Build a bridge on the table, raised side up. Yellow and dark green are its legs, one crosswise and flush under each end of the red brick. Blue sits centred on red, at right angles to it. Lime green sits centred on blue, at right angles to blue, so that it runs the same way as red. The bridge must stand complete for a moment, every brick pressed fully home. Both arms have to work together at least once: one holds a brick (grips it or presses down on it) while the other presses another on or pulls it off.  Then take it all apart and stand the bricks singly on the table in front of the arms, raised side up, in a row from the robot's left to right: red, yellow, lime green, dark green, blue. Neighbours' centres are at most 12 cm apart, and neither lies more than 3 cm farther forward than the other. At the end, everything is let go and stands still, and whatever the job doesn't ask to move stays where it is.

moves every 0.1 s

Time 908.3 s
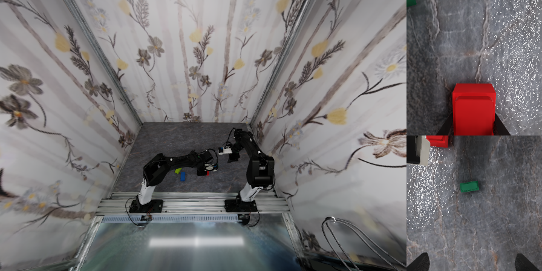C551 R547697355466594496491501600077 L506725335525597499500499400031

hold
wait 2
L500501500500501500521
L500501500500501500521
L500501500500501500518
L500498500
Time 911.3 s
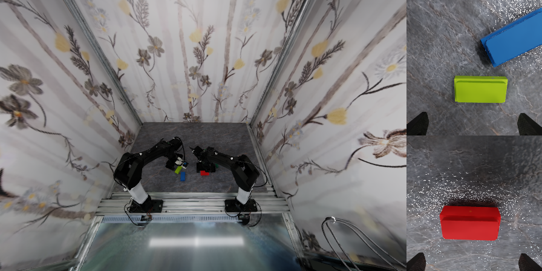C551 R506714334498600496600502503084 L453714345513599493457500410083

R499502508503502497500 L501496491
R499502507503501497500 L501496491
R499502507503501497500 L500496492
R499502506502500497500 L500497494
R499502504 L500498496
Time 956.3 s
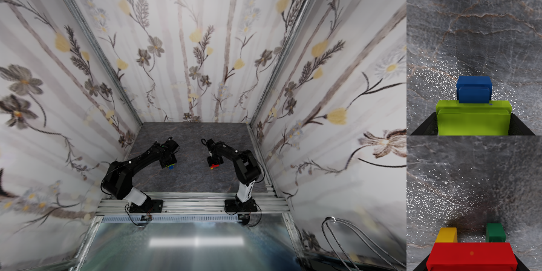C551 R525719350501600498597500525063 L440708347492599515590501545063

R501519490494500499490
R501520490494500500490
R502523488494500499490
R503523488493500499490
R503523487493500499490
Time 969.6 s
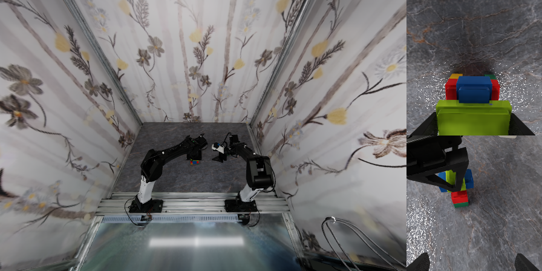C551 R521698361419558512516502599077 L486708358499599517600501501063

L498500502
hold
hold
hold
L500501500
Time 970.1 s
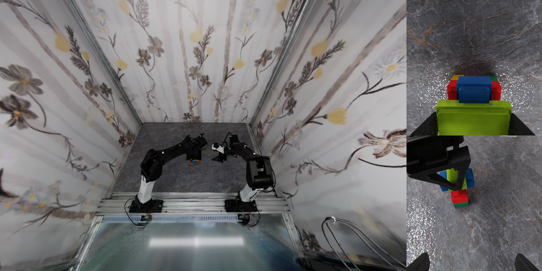C551 R521698361419558512516502599077 L486708358499599517600501501063

L500502500
L499503500
L499504500
L498507498498500501490
L498508497497500502490
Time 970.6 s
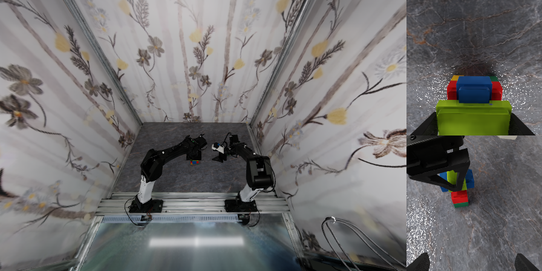C551 R521698361419558512516502599077 L486709358499599517600501500063

L495514494495500504490
L493520491493500505490
L491529487491500506490
L487537483488500508490
L485540480487500509490
L483543477486500509490
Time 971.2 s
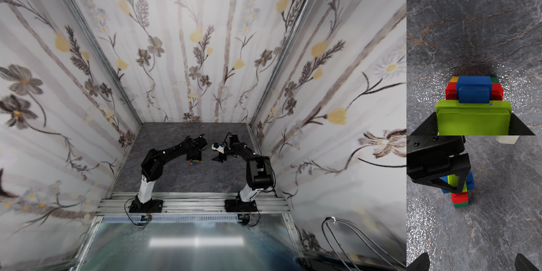C551 R521698361419558512516502599077 L486710358498599516600502500063

L483543477486500509490
L483542478487500510490
L483541479487500510490
L483542478486500510490
L483542478486500510490
L483542478486500510490
L483542478486500510490
L483542478486500510490
L491523489494500505490
L500504500502499499490
L500505500501499499526
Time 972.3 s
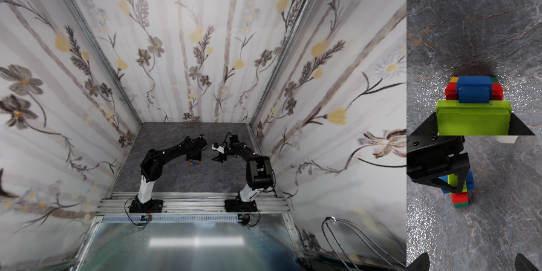C551 R521698361419558512516502599077 L486710358499599517600501500064

L500506499500500500526
L499506498500500500522
L500502499
hold
L501498500
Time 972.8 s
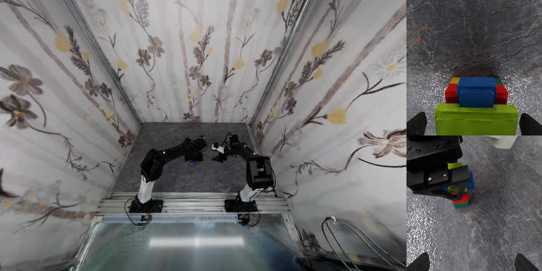C551 R521698361419558512516502599077 L485713358499599516600501500087

L497490496499499501500
L493483492497499503500
L498463497499501501500
L504445503502502499500
L509442509507507495500
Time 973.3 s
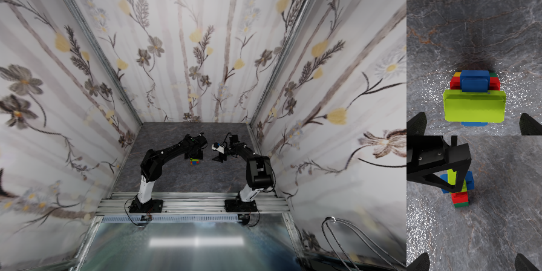C551 R521698361419558512516502599077 L486703359500598518600501499087

L508448509509513494500
R494501503501500501514 L498469502514525494500
R487501506502499502514 L493477500519535491500
R471507503502496504508 L489484499525545488475
R456513499502493505500 L494485505530553483475
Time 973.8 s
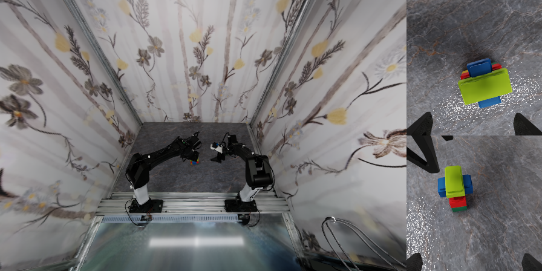C551 R516700362418557511514501599090 L480700356512595527594498465069

R448517494501491506500 L502487510532558477486
R447516494501491506500 L507486510532561473500
R455511497502492506500 L510484509530563467500
R461508499502493506500 L511481505529565463500
R472504500502495505500 L512479501526563462500
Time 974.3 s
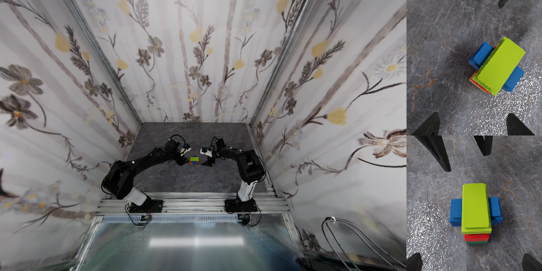C551 R498709357416554500502503600090 L470706357555579525554489416062

R478501500502496505500 L513477496525560463500
R486496501502498504500 L514482497521550468500
R491494502502498504500 L511487499517539473500
R494495501501499503500 L511487500513527479500
R495495500501499503500 L512487499510518484500
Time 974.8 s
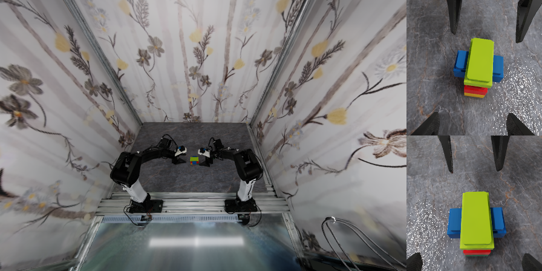C551 R495710358415553499501502600090 L469708358581558504509494401062

R495496500501498503500 L511486496507512488500
R496496499501498503500 L510486498505508491500
R496497499 L508486499504505492500
R497497499 L507487500503504493500
R498498499 L507487500502504493500
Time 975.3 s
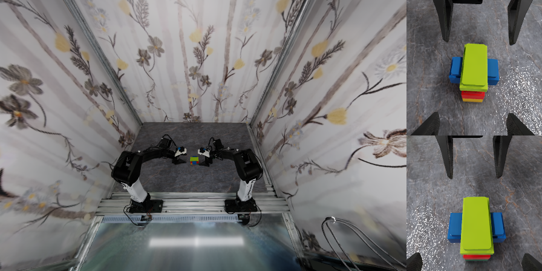C551 R494709358414551499500502600090 L470708358583555502504498400062

L507488499501504493500
L506489499501503494500
L504491501501502496500
L503494502
L502496502
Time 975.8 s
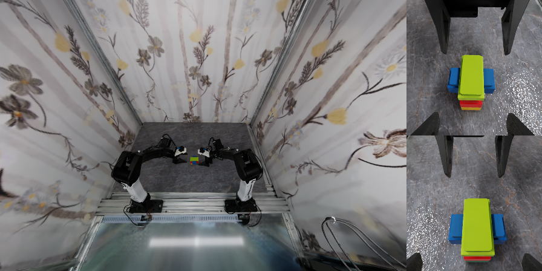C551 R494709358414550498499502600090 L471705357586550500501499400062

hold
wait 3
R495503504 L504503502
R490505507501500500500 L509506504501499500500
R485508508 L514509504
R481507509 L517511503
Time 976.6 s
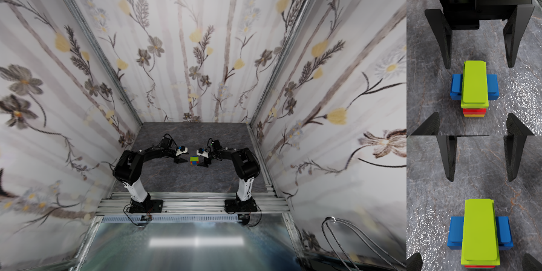C551 R491712357414550496497503600090 L474705358587549499499500400062

R481505509503501500500 L517513502499499502500
R482505509503502500500 L514516501499498503500
R487504509503502499500 L510515501498498503500
R490504510503503499500 L507512502499497503500
R494501510503503499500 L503509502499497503500
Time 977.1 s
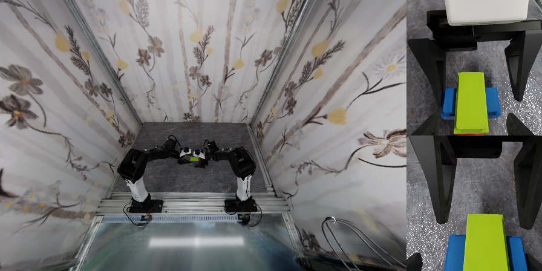C551 R485715356413550495496503600090 L480708358587548497497499400062

R497500510503503499500 L500508503500497503500
R498499510502503499500 L499507502500497503500
R499499509502503498500 L498507502499497503500
R499500509502502498500 L498507502499497503500
R499499508502502498500 L498507501499497503500
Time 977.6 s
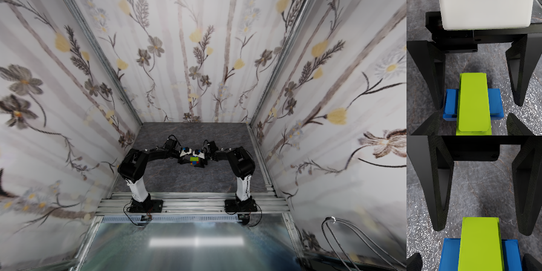C551 R485714358413550496497502600090 L481709358587549498498500400062

R500500507 L498507501499497503500
R501501503 L499506499499498502500
L499505498
L499503498
hold
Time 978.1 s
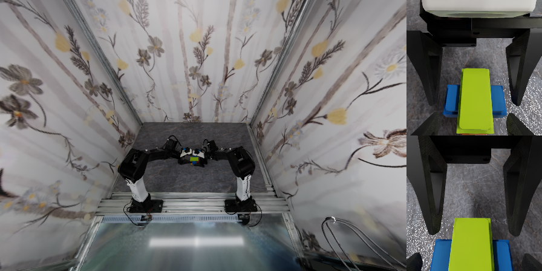C551 R485715359414551498498501600090 L480710358586551500500499400062

hold
hold
R500500500500500501460 L500500499500500500460
R500500500500500501460 L500500499500500500460
R500500500500500501460 L500500500500500500460
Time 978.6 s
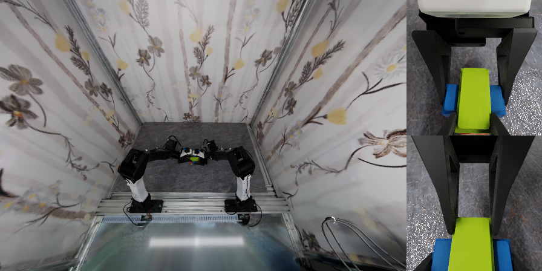C551 R485715359414551498498502600063 L480710358586551500500499400030

R500499499500500501460 L500500500500500500470
R500499499500500501460 L500500500500500500471
R500499499500500501460 L500500500500500500471
R500503499 L499495499
R500506499 L499490498498500501490
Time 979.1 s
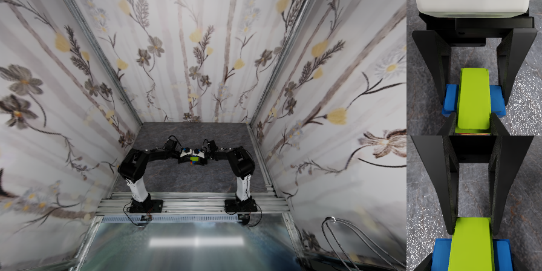C551 R485715359414551498499502600063 L480710358586551500500499400030

R500505499 L499483498
R500505499 L499477498499500500490
R501505499 L500472499
R502506499 L502468500502501498490
R503507500 L503470501502502497490
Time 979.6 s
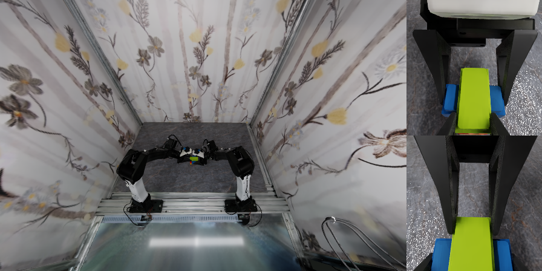C551 R483714359412548497497501600063 L479709358584554500502496400030

R504508500500501497490 L504472501503502496490
R504509499500501496490 L504473501503502495490
R504509499499501496490 L505473501504502495490
R503508498499501497490 L505473501504502495490
R504508499499501497490 L505472501504502495490
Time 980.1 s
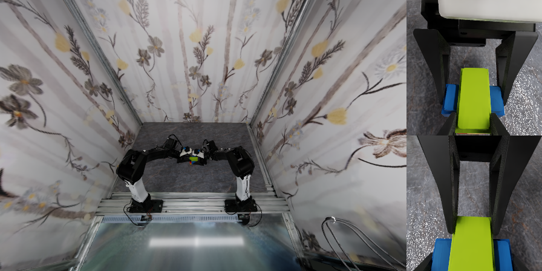C551 R483714358412548496496500600063 L479709358583555499503494400030

R504507499498501497490 L505473502505503495490
R505507499498502497490 L506474503505503494490
R504506499498502497490 L505481503505503494490
R503505498497501498490 L501502499
R503505498497501498490 L498519497496499503490
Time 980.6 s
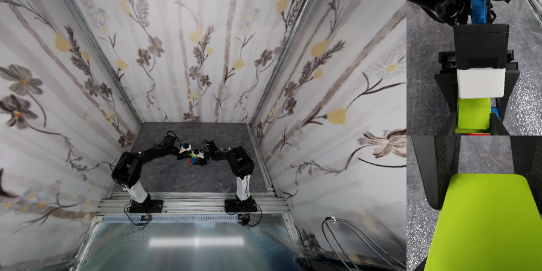C551 R483715358413549497496499600063 L481696359588548500499503400030

R503504499498501498490 L497521497496499504490
R503504499 L496520498496499504490
R503504499 L497517498497499504490
R503504499 L497510500499499503490
R503504499 L498505501
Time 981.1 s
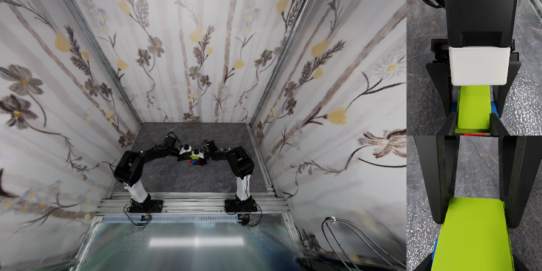C551 R483715358413549497496499600063 L481701358587549499499499400030

R503504499 L498503501
R503504499 L499503501
R503504499 L499502500
R503504499
R503504499
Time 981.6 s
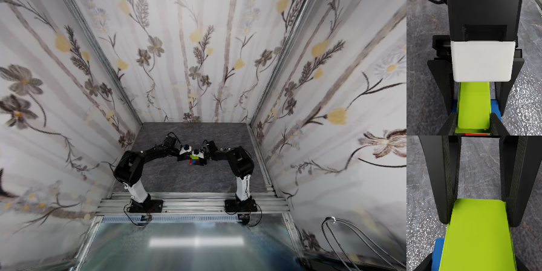C551 R483715358413549497496499600063 L480702358586551500500500400030

R503504499
R503504499
R503504499
R503504499 L491501498499501500490
R503504499 L483501495
R511502496497500498490 L476497498
R519501493495500498490 L472491502500500498490
R529493494494501497490 L481486504503501496490
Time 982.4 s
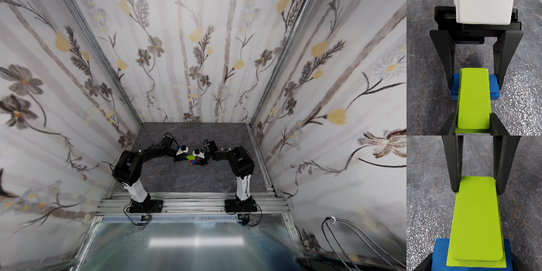C551 R485715358413549497496500600063 L472705358584554500502497400030

R535485495494502497490 L491483505506502495490
R525471496497502498490 L496498504506503495490
R512458497500500501490 L494514504506502495490
R500455498503498503490 L492531503503501495490
R493451503506497506490 L491544501500500496490
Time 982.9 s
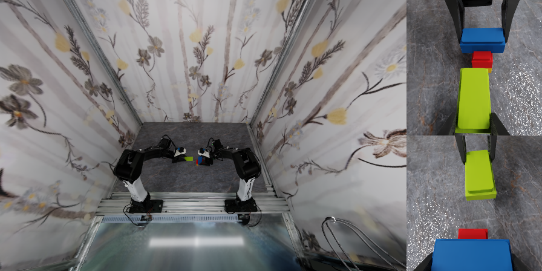C551 R496713357418557496503510599063 L468712358584553500501499400030

R489453507509496508490 L496538501500501496490
R488457507509496509490 L499526503503501496490
R489461507509496510490 L502513505504501495490
R489462507509496510490 L502507505504501495490
R488461508510496510490 L502501504503501495490
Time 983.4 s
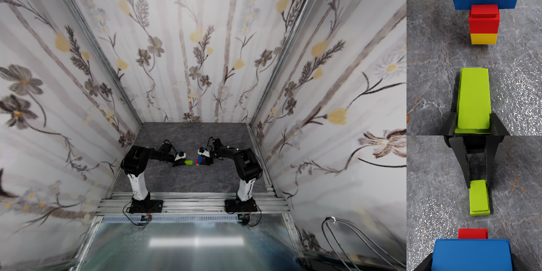C551 R496711357419558496503511599063 L468724358585553500501498400030

R487461508510496510490 L500499503502501497490
R488464507509496510490 L499499501
R491474504506497509490 L499498501
R494487500502497506490 L499498501499500498521
R497497498500498503490 L499498501499500498521
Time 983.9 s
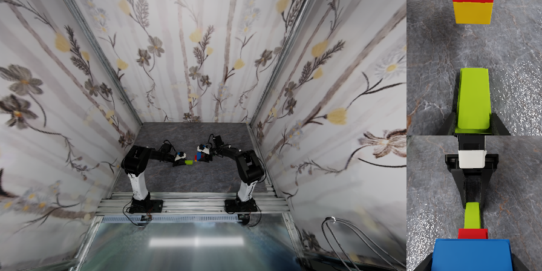C551 R494702359414551499500502600063 L468724358585552500500499400040

R498500499 L500498501499500498519
L500498501
L501498501
R500502500 L501498501
R500503500 L501498501
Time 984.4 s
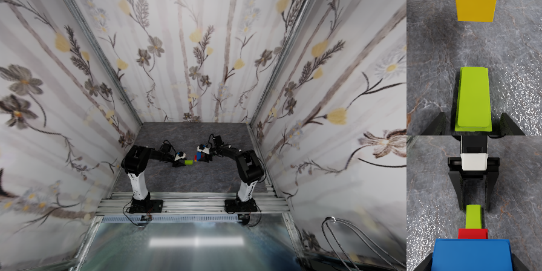C551 R493701359414550498499502600063 L467724358586551499500498400050

R500502500 L497493499499500500500
R500502500 L493487496498500500500
R500502500 L492476502499499499507
R500502500 L492465508502497498507
R500502500 L509459508504498496500
